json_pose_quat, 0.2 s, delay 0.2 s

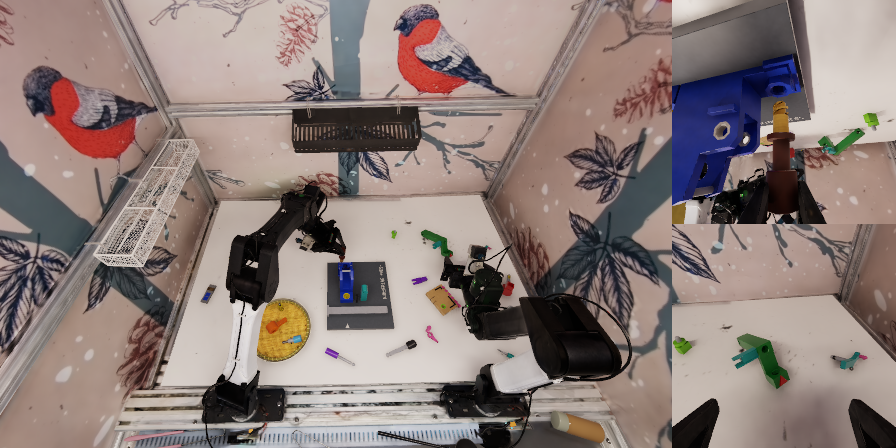R 362 -327 106, 95 -13 -29, -14 -99 0, 89. L 405 48 120, -13 -65 -75, 97 -25 5, 20. Camera -119 63 883, 64 0 -77, -2 -100 -1
{"right": {"position": [0.362, -0.327, 0.106], "rotation": [0.039, 0.802, -0.055, 0.594], "gripper": 0.089}, "left": {"position": [0.405, 0.048, 0.120], "rotation": [0.233, 0.746, 0.566, -0.262], "gripper": 0.020}}

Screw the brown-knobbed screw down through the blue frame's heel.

{"right": {"rotation": [0.039, 0.801, -0.056, 0.594]}, "left": {"position": [0.404, 0.040, 0.107], "rotation": [0.242, 0.738, 0.561, -0.286], "gripper": 0.000}}
